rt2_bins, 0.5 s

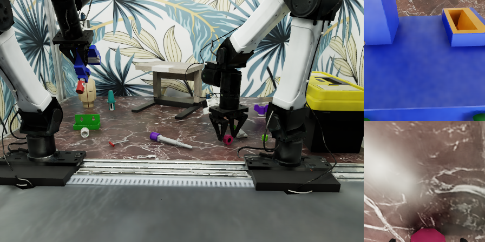R 167 -176 28, 2 1 -100, 57 -82 0, 50. L 234 273 236, 42 0 -91, 0 -100 0, 26. Camera -658 -73 354, 95 4 -32, 4 -100 0

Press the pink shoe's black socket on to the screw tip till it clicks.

0 128 128 128 128 129 128 121 128 128 128 128 128 128 255
